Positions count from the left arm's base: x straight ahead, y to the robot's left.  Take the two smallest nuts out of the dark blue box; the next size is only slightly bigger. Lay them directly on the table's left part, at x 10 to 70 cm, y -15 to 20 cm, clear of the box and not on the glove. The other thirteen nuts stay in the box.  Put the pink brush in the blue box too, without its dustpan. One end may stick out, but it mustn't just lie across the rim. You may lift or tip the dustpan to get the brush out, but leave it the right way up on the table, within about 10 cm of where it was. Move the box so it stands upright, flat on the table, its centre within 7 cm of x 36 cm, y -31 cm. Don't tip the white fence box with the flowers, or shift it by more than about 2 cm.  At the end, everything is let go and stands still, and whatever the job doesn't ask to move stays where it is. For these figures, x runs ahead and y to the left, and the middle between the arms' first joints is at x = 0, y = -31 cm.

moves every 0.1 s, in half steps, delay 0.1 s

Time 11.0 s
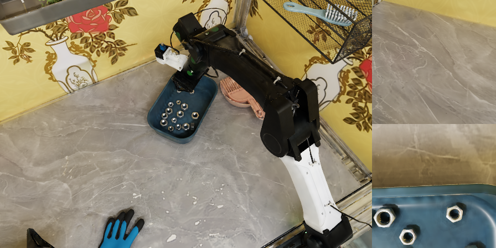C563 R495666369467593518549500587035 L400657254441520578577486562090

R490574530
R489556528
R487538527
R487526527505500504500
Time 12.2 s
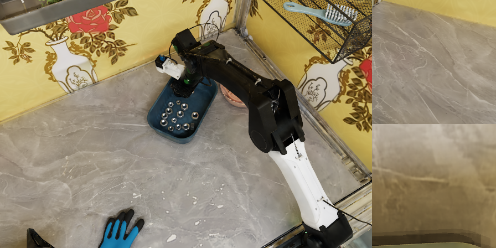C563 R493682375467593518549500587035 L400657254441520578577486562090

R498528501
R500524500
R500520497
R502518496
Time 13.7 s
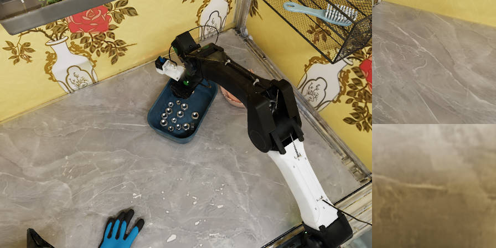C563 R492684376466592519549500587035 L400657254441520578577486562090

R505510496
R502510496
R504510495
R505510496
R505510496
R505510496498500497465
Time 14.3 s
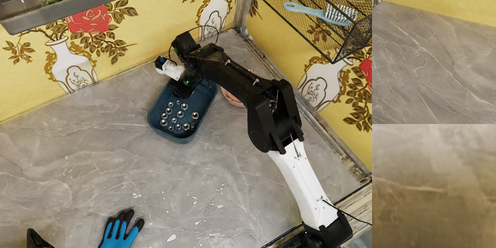C563 R492684376466592519549500587035 L400657254441520578577486562090

R505510496498500497465
R508510497498502497486
R506510495498502497487
R506510495498500497487
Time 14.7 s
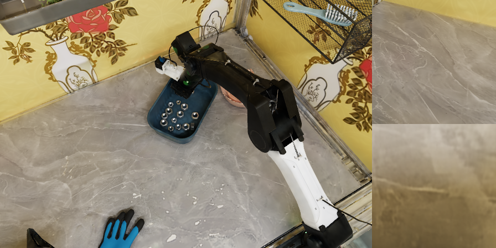C563 R492684376466592519549501587013 L400657254441520578577486562090

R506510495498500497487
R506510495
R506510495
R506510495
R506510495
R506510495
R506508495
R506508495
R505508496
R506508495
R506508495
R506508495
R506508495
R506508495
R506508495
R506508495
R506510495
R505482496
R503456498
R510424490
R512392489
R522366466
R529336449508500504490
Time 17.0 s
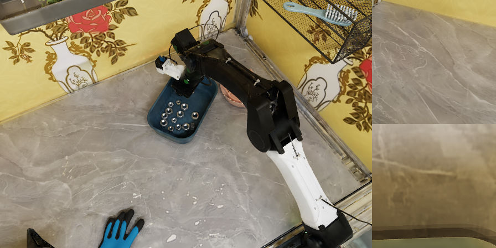C563 R494681372470594513549504587013 L400657254441520578577486562090

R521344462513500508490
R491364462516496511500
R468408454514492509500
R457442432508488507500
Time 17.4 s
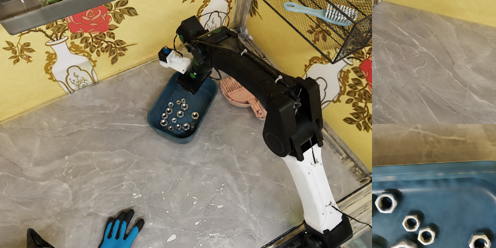C563 R498666365469594514549503587000 L400657254441520578577486562090

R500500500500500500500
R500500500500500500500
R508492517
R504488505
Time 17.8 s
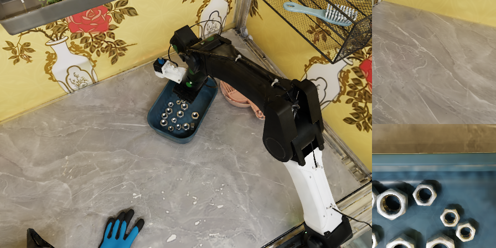C563 R497670360471595509547506588000 L400657254441520578577486562090

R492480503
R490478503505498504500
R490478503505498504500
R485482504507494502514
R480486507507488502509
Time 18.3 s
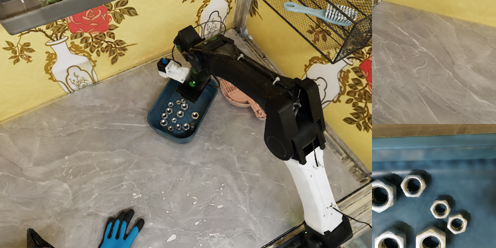C563 R498670360471595509547506588003 L400657254441520578577486562090

R476490511508484501514
R471490511508480501506
R470484510508478501513
R470480510510478503508
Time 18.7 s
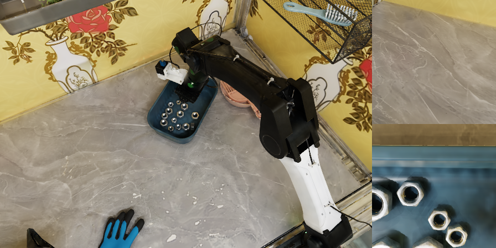C563 R496673362472596508542505591020 L400657254441520578577486562090

R472478509510478503513
R472482506508478501509
R469484505508476501514
R469486505508476501509
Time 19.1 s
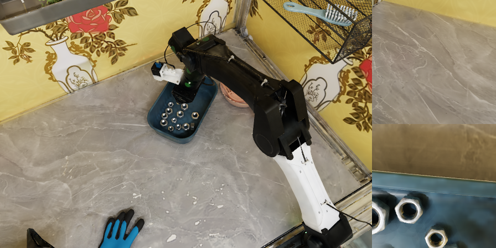C563 R494675363472596508534503594037 L400657254441520578577486562090

R477490502507480502508
R481492502507484502500
R484490502505488504500
R484488502505490504500
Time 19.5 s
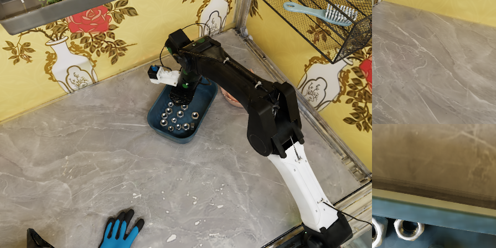C563 R492677364473596506528502596044 L400657254441520578577486562090

R485492504506492505500
R484490505506494505500
R485492506508494507500
R483484508508496507500
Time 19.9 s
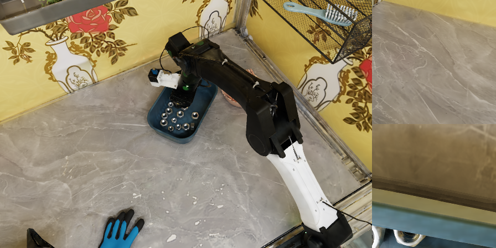C563 R493680363474596505527502596044 L400657254441520578577486562090

R485482506508496507500
R483472508508496507500
R485472506508496507500
R485472506508496507500
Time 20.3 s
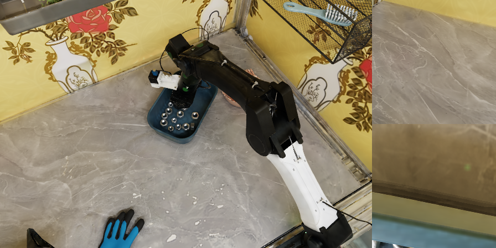C563 R493681363474596505527502596044 L400657254441520578577486562090

R484472505508496507500
R484470505508496507500
R485468506508496507500
R485468506508496507500
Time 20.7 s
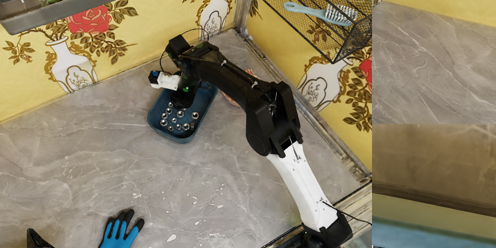C563 R493682363474596505527502596044 L400657254441520578577486562090

R484468505508496507500
R485468506508496507500
R485468506508496507500
R484468505506496505500
R484468505506496505500
R485468506506496505500
R485468506506496505500
R484468505506496505500
R485470504505496506500
R485470504505496506500
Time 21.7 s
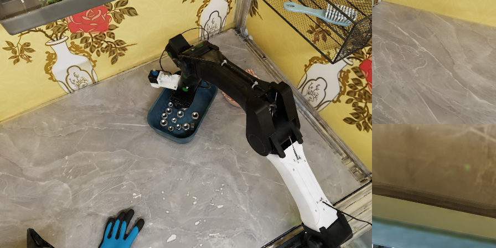C563 R492681364473596506527502596044 L400657254441520578577486562090

R485470504505496506500
R485472504506496505500
R485472504506496505500
R485472504505496506500
R485470504505496506500
R485472504505496506500
R485472504506496505500
R482476503505496506500
R478482504505496506500
R478486504506496505500
R478490504506496505500
R476490505508496507500
R479494506508496507500
R482492503505496506500
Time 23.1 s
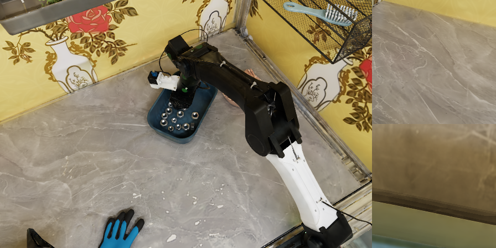C563 R492684364473596506526501596044 L400657254441520578577486562090

R481484504505496506500
R479478506506496505500
R479478506506496505500
R479476506508496507500
R481476504508496507500
R481478504506496505500
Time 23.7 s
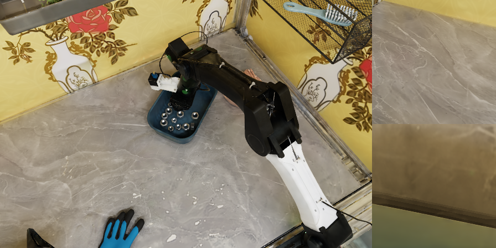C563 R492684364473596506526501596044 L400657254441520578577486562090

R482478503505496506500
R482478503505496506500
R482476503505496506500
R482478503505496506500
R482478503505496506500
R482476503505496506500
R482476503505496506500
R482476503505496506500
R482476503505496506500
R482476503505496506500
R482478503505496506500
R485478504505498504500
R488482504
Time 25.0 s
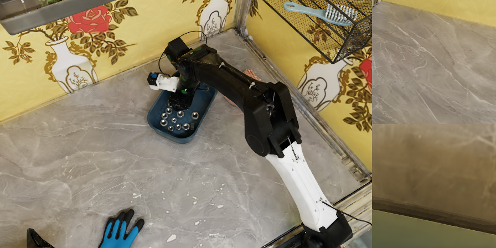C563 R491684364472596506525501597044 L400657254441520578577486562090

R492484503
R495488504
R498490504
R498490504
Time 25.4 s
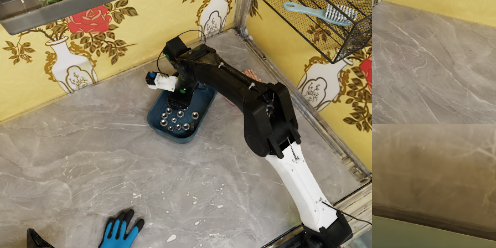C563 R490683364471596507525501597044 L400657254441520578577486562090

R498490504
R498492501
R500494500
R501494502
R504494502
R508496501
R510500500
R513502500499502498500
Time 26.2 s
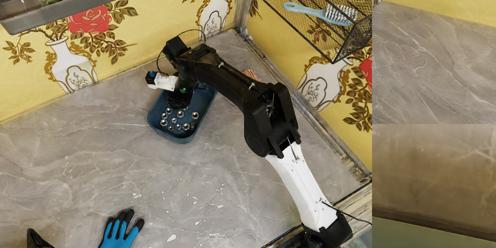C563 R490684363472596506525501597044 L400657254441520578577486562090

R511496504
R510494507
R509494506
R508494504
R508494504
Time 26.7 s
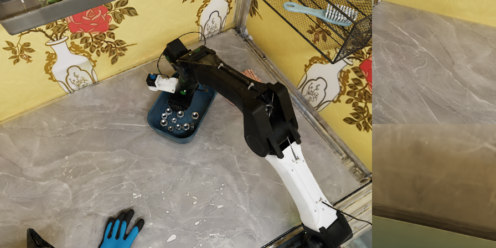C563 R490684363472596506525501597044 L400657254441520578577486562090

R508494504
R508494504
R507494502
R508494504
R508494504
R508494504
R508494504
R508494504
R507494502
R506494501
R506494501
R506494501
R506494501
R506494501
R506494501
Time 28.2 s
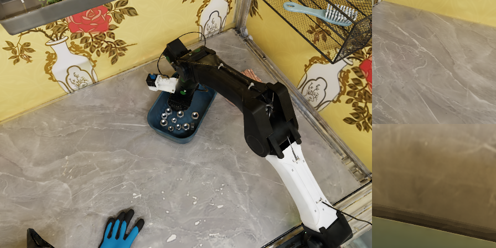C563 R490685363472596506525501597044 L400657254441520578577486562090

R506494501
R506494501
R506494501
R506494501
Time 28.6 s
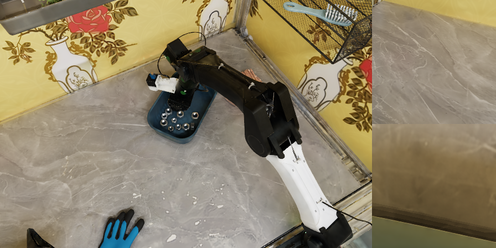C563 R490684363471596506525501597044 L400657254441520578577486562090

R506494501
R506494501
R506494501
R503494500
R503496500
R501494502
R500494500
R500498500
R500500500
R500500500500502500460
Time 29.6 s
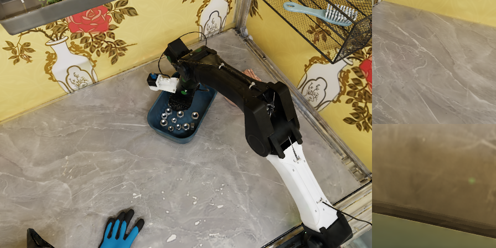C563 R491684363472596506525501597044 L400657254441520578577486562090

R500500500500502500460
R500500500500500500477
R498500501500500500486
R498500501500500500486
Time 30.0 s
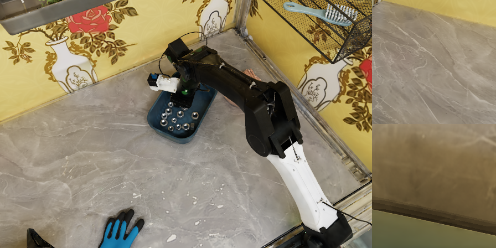C563 R491685363472596506525501597014 L400657254441520578577486562090

R498500501500500500486
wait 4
R497474502
R497448502
R500422497
R509414488
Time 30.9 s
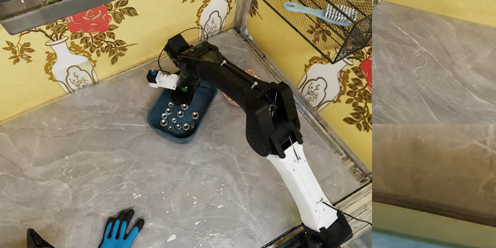C563 R490677364470595508525500597014 L400657254441520578577486562090

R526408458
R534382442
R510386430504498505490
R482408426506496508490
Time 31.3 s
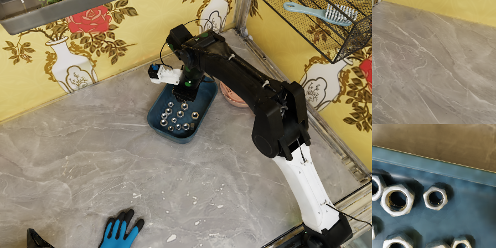C563 R496664357472596505525502597000 L400657254441520578577486562090

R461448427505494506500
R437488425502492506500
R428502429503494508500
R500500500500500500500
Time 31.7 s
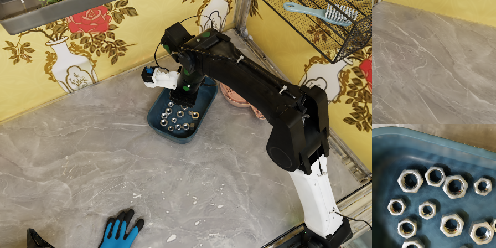C563 R490659344472596503520503598000 L400657254441520578577486562090

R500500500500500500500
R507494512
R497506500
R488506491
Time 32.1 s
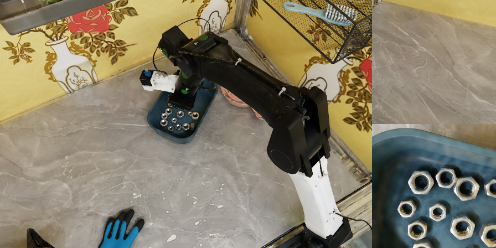C563 R491658345471596503521503598000 L400657254441520578577486562090

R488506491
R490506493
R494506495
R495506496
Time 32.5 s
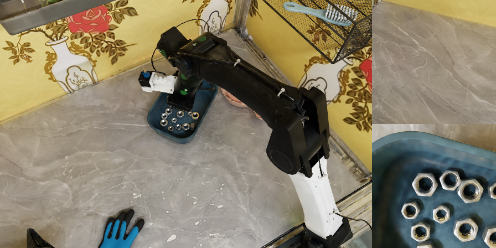C563 R491658345471596503520503598000 L400657254441520578577486562090

R495506496
R510508497500506497514
R526508498499512496509
R550504503500524493518
R557486513505530494510
R544476519509528498507
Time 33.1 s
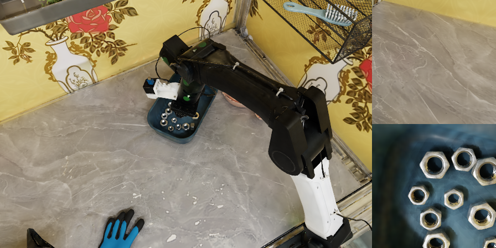C563 R497663342478598500526506596020 L400657254441520578577486562090

R541476525510526500511
R536484521507524500510
R535490517506522498505
R526496518507520500505
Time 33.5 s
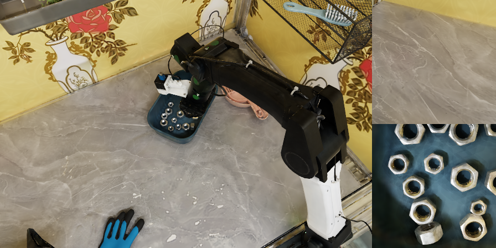C563 R503662343480598503536504593030 L400657254441520578577486562090

R517498520507516500505
R508500521508514501500
R507500522507512502500
R504504519507510502500
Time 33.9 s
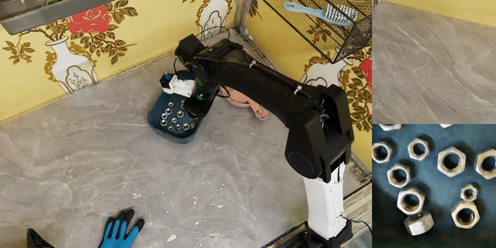C563 R505664344482598505540503591034 L400657254441520578577486562090

R502506519507508502500
R499506518507506502500
R498502517504506502500
R498500514504506502500
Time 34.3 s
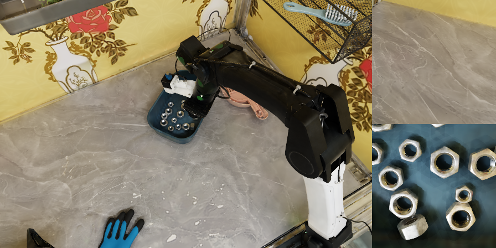C563 R505665345482598506542502591034 L400657254441520578577486562090

R500500513504506502500
R500500513504504502500
R500500513504504502500
R500500513
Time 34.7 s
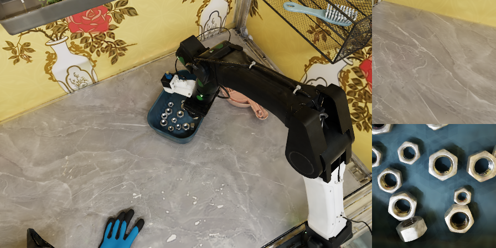C563 R505665345481598506542502591034 L400657254441520578577486562090

R500500513
R501502512
R501500512
R501500512
R501500512
R501500512
R501502512
R501500512
R501500512
R501502512
R501500512
R501500512
R501500512
R501500512
R501500512
R500502510
R500502507
R501502504
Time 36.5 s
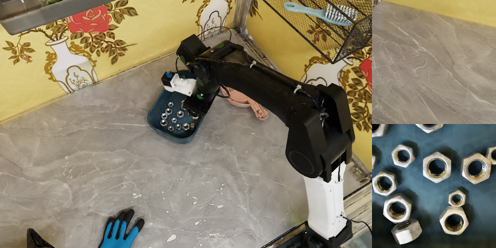C563 R505664346481598508543501590034 L400657254441520578577486562090

hold
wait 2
R494528509499502498506
R488552517499504498506
R483574525499504498510
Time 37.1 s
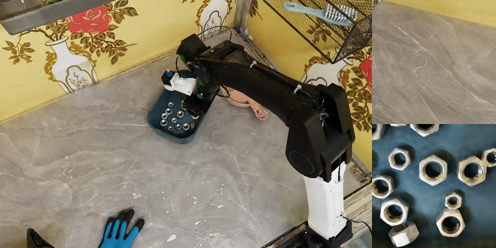C563 R505665347480598509544501590040 L400657254441520578577486562090

R482584526499504498508
R484572522
R486560518
R488548517
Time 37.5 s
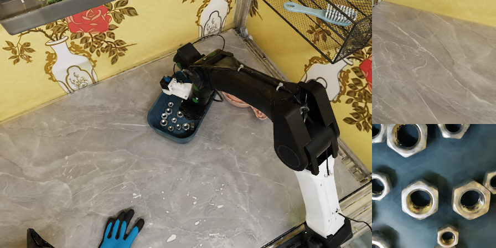C563 R502676351481598509545501589047 L400657254441520578577486562090

R490546513
R493544508
R495540504
R497538502
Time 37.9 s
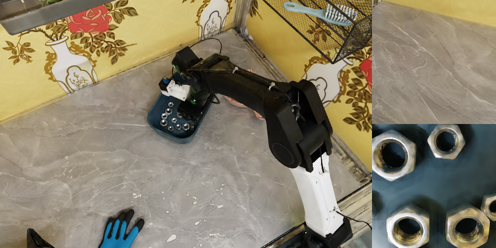C563 R501680352480598510545500589047 L400657254441520578577486562090

R497532500
R499534498
R500536497
R501536494
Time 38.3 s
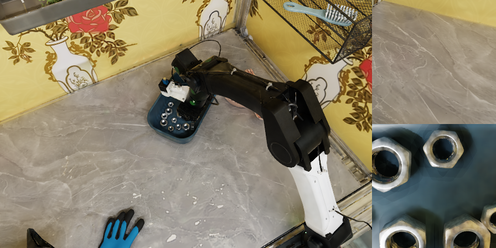C563 R501682353480597510545500589047 L400657254441520578577486562090

R501534494
R501528494
R500522497
R499520496
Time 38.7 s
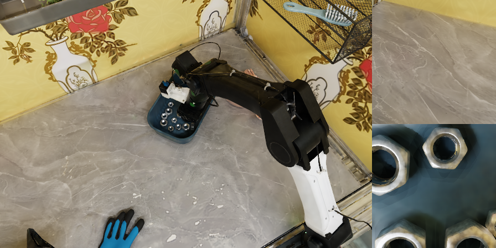C563 R501684353480597510545500589047 L400657254441520578577486562090

R501520494
R501522494
R501522494
R501520494
R501522494
R501522494
R501520494
R501520494
R501520494
R501522494
R501522494
R502518496
R500514497
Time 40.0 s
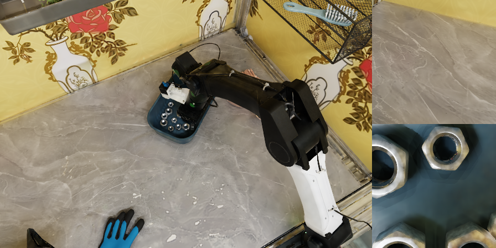C563 R501685353480598510545500589047 L400657254441520578577486562090

R500514497
R500514497
R500512497
R500512497
R500512497
R500512497
R500512497
R500512497
R503512500
R502512503
R502512503498500497495
R501512502499500498495
R503512500499500498492
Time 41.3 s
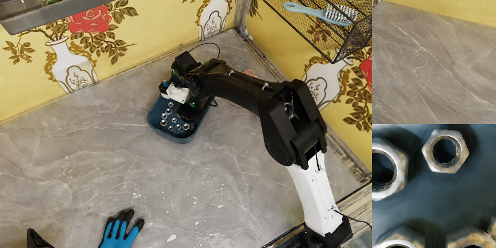C563 R500685353480598509545501589043 L400657254441520578577486562090

R503512498499500498492
R503512498499500498492
R505512496498500497492
R505512496498500497492
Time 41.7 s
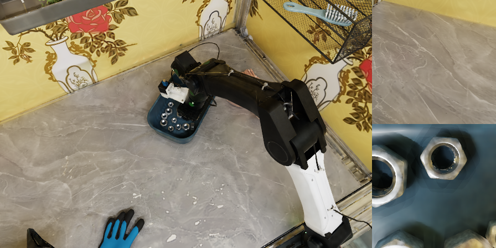C563 R500685353480597510545501589032 L401657254441520578577486562090

R506512495498500497492
R506512495498500497492
R506512495498500497492
R506512495498500497492
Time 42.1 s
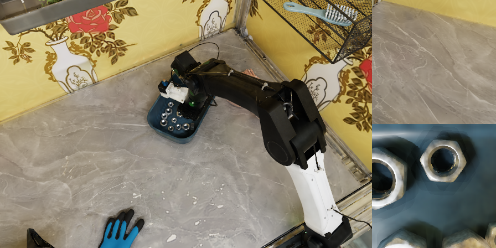C563 R500685354479597510545501589020 L401657254441520578577486562090

R508512494498500497492
R508512494498500497492
R508512494496500495494
R508512494496500495494
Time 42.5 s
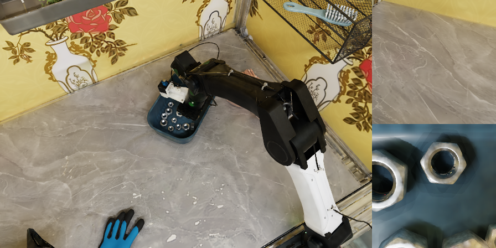C563 R499685354479597510545501589013 L401657254441520578577486562090

R508512494496500495495
R508512494496500495495
R508512494496500495506
R508512494
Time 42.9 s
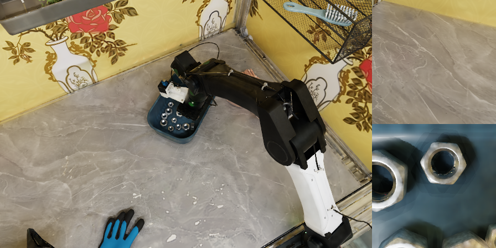C563 R499685354479597510545501589013 L401657254441520578577486562090

R508512494
R508512494
R508512494
R508512494
R508512494
R508512494
R508512494496500495514
R508512494496500495511
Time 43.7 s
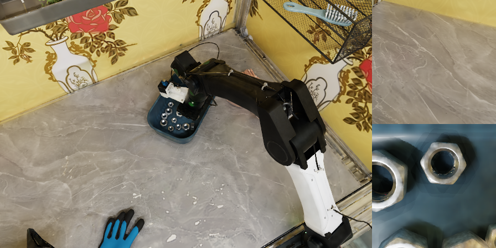C563 R500685354480597510546500589017 L401657254441520578577486562090

R510512493496500495507
R509512488495500496500
R507512490495500496500
R507512490495500496500
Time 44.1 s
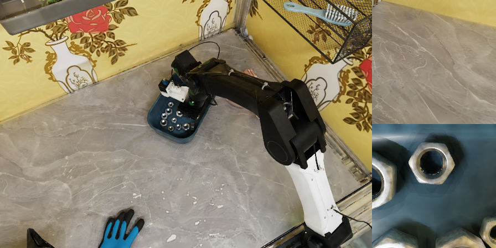C563 R500685355480597511546500589024 L401657254441520578577486562090

R509512488495500496500
R512510489495500496500
R513510488495500496500
R512508486495500496500
R511508484495498496500
R511508484495498496500
R511508484495498496500
R511508484495500496500
R511508484495500496500
R511508484495500496500
R511508484495498496500
R512508486495498496500
R512502486495498496500
R511494484495500496500
R511494484495500496500
R511494484495500496500
R510498487
R509502488
R509506488
R509510488
R509510486
R509510486495498496500
R509510486495498496500
R510510487495500496500
R509510486495500496500
R510510487495500496500
R509510486495498496500
R510510487495500496500
R508486487495498496500
R506464488495498496500
R508440484495498496508
R508416487499500498508
R512406483502500503514
R519400478505500504510
